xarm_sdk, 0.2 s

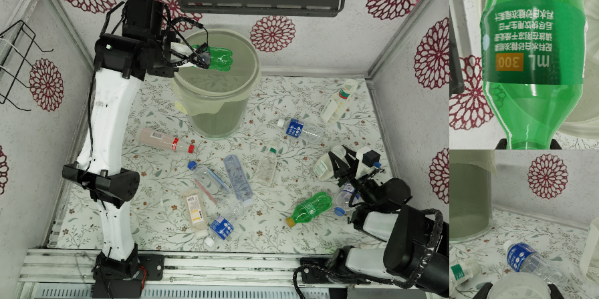R 320 -312 153, 88 48 -2, 48 -88 2, 39. L 502 167 352, 71 -19 -68, -67 10 -74, 29. Camera -25 38 860, 44 -1 -90, 1 -100 2
right.set_servo_cartesian([320.5, -312.1, 152.5, 143.8, -88.5, 64.8])
right.set_gripper_position(355)
left.set_servo_cartesian([501.6, 167.0, 351.9, -132.6, -3.4, -102.2])
left.set_gripper_position(261)

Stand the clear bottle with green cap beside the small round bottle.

right.set_servo_cartesian([320.1, -311.4, 152.8, 133.7, -88.6, 75.5])
right.set_gripper_position(686)
left.set_servo_cartesian([504.6, 167.0, 354.7, -131.7, -1.2, -102.4])
left.set_gripper_position(152)
